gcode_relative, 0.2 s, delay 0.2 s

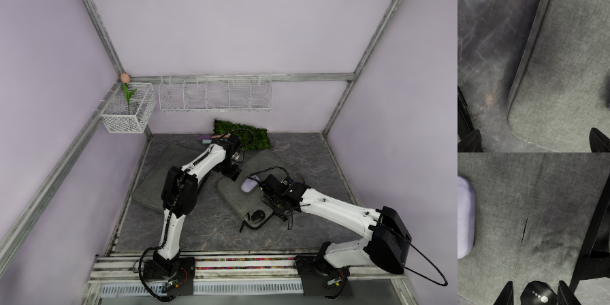R 237 -118 102, 41 5 -91, -56 -78 -29, 34. L 381 72 95, 12 -5 -99, -53 -85 -2, 88. Camera -119 72 875, 64 -1 -77, -2 -100 0

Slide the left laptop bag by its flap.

T1 G91 G1 X6.7 Y-26.1 Z1.0 A-0.5 B1.1 C-2.6 S34.3
T2 G91 G1 X2.9 Y28.5 Z0.2 A0.4 B0.5 C1.9 S87.9
